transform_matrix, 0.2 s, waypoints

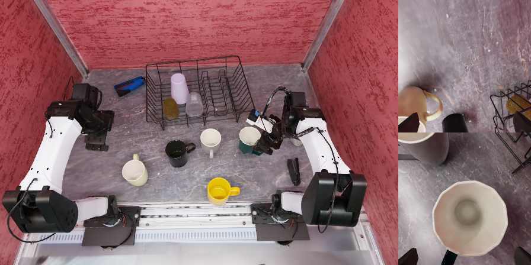R 247 -248 136, 25 43 -87, 87 -50 0, 94. L 248 301 186, 27 -1 -96, 96 -11 27, 93. Camera -159 -29 889, 50 1 -87, -2 -100 -2
right matrix: 0.432 0.868 0.246 0.247 0.752 -0.497 0.433 -0.248 0.498 -0.002 -0.867 0.136; gripper: 0.094
left matrix: 0.109 0.958 0.266 0.248 0.994 -0.110 -0.009 0.301 0.020 0.265 -0.964 0.186; gripper: 0.093

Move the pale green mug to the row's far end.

right matrix: 0.432 0.859 0.275 0.262 0.748 -0.512 0.423 -0.242 0.504 0.023 -0.863 0.110
left gripper: 0.094
